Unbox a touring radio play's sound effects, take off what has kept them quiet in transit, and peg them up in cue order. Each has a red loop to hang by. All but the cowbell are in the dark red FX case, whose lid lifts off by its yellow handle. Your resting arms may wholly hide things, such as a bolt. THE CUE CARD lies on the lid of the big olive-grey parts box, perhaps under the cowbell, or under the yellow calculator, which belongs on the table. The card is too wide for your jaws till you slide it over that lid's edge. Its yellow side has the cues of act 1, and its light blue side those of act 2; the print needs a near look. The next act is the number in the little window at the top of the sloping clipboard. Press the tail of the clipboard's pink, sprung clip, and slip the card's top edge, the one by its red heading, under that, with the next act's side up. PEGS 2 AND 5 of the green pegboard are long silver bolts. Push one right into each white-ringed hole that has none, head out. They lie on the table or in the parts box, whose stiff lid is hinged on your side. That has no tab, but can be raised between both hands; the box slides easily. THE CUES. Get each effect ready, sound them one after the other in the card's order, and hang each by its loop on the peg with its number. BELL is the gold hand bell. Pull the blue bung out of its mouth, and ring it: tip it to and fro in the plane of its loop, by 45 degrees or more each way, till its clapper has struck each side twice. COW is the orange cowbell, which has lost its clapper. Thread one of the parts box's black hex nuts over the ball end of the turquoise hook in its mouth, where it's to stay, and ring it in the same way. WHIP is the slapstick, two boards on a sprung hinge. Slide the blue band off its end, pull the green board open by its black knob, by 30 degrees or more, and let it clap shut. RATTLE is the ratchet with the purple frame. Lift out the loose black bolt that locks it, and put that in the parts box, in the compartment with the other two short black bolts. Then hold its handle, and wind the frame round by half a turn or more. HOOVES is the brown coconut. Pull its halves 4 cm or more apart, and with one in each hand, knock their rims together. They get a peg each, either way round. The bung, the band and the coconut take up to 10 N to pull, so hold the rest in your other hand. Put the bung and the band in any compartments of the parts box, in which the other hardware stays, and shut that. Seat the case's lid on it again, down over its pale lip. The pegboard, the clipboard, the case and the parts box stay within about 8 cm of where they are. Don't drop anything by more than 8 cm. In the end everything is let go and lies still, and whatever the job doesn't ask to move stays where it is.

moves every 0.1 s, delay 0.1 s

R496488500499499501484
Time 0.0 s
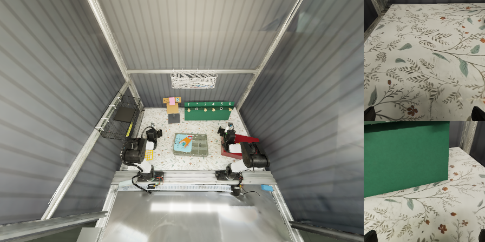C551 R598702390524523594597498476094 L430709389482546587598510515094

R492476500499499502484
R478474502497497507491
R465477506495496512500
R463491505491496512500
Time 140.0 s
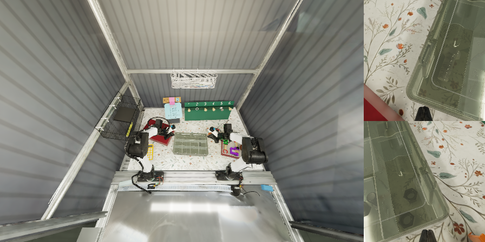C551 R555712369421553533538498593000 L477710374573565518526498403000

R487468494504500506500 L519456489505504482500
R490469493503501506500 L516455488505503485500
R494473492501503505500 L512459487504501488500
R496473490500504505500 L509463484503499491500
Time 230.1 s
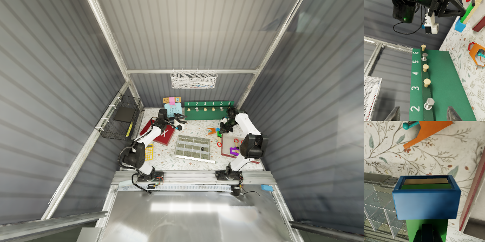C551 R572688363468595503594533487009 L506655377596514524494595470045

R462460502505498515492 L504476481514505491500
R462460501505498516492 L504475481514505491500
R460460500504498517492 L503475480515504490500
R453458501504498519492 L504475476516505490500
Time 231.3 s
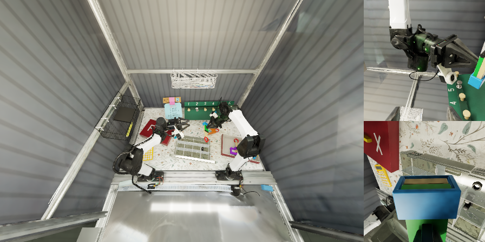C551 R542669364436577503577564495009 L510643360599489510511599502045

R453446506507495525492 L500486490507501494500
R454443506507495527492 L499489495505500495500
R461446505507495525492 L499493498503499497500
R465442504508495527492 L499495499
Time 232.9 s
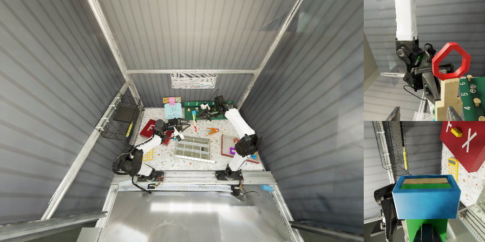C551 R521644370405533500533594504009 L510639357598483509516598509045

R499464494507496512492
R499468493507496510492
R499472493507497508492
R500473492506497507492
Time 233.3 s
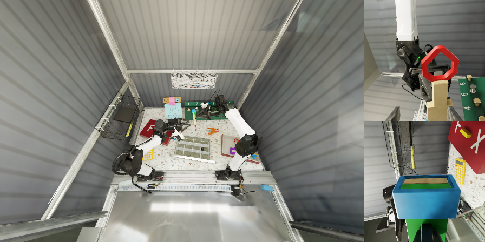C551 R520641371404528500528596505009 L510639357598483509516598509045

R500474491506497507492
R500473491506497507492
R501475492506497506492
R501478492506498504492
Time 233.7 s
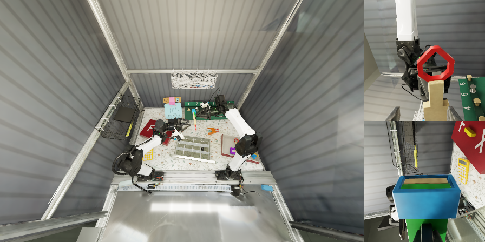C551 R520639371403524498524597506009 L510639357598483509516598509045

R501483494505499503492
R501488496504499501492
R500494499
hold
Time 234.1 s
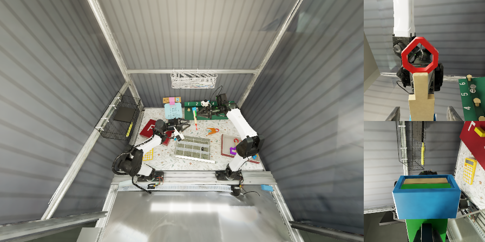C551 R520634369402521498521597511009 L510639357598483509516598509046

R500506502
R500508502
R500507502
R500507503
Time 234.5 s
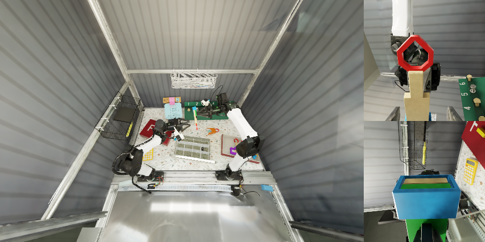C551 R521633368402521498521597512009 L510639357598483509516598509046

R500506504
R499505504
R499504503
R500502502
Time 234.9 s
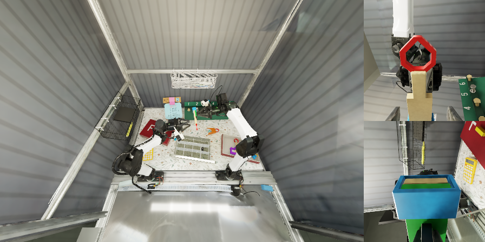C551 R520634369402522497521597510009 L510639357598483509516598509046

hold
hold
L508498501
L516495502500501500500
L515494503
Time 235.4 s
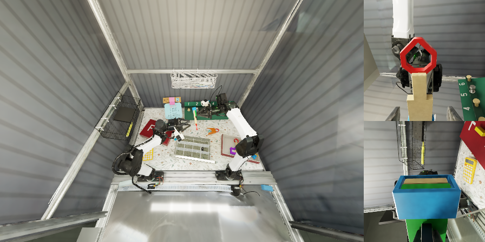C551 R520634369402522497521597510009 L511639357598483508516598508046

L515492507
L514494509501499500500
L515494509
L512495508
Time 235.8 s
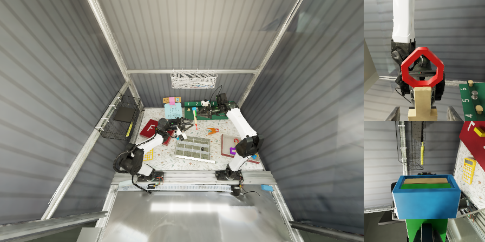C551 R520634369403522498522597510009 L516637357598483506516598508046

L511496506
L510496507501499500500
L511495507
L511495507
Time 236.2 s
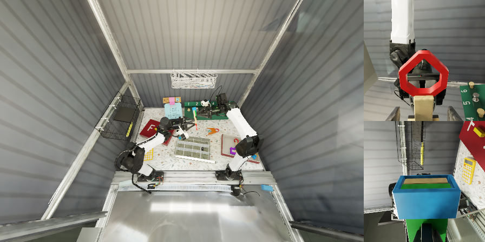C551 R520634369403522498522597510009 L519636357599484505516598507046

L510495506
L508496506
L505497505
L503497505
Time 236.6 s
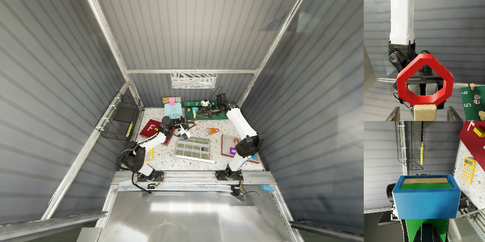C551 R520634369403522498522597510009 L521636358599484505516599507046

L503497505
L503497504
L502497504
L502497503
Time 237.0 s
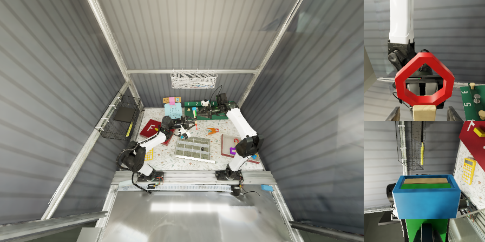C551 R520634369403522498522597510009 L522636358599484506516598507046

L501498502501500500460
L501499501501501500460
L500500501501501500475
L499498500501500499483
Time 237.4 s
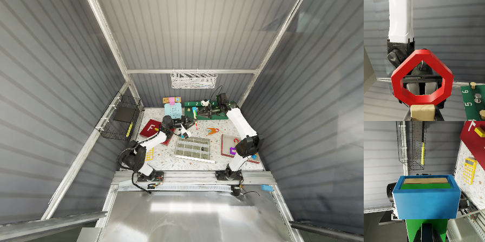C551 R521634369402522498521597510009 L522635359599484506515598508017

L499498499501501499483
L500499499501501499483
L499498499
L500498498
L500498498
